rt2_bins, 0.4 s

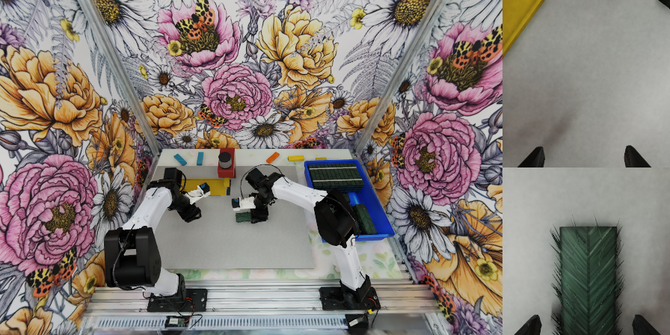R 311 37 51, -3 33 -94, 100 8 0, 67. L 299 276 103, 20 -26 -94, -78 -62 1, 61. Camera -134 51 885, 65 -1 -76, -1 -100 0

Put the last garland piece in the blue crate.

0 126 125 119 124 132 127 63 128 128 128 128 128 128 78
